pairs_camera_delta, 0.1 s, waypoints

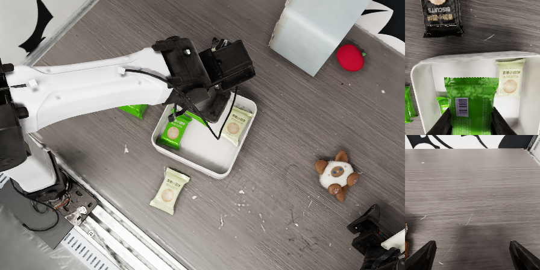R 390 183 687, 58 -51 63, 76 63 -18, 85. L 4 -67 708, 11 6 99, 88 46 -12, 39. Camera 763, 0 -24 -97

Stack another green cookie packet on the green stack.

R: position x=+0 y=+0 z=+0 | L: position x=-50 y=-15 z=-17 rotation rx=-0.4 ry=-1.2 rz=-0.6 grip=-2
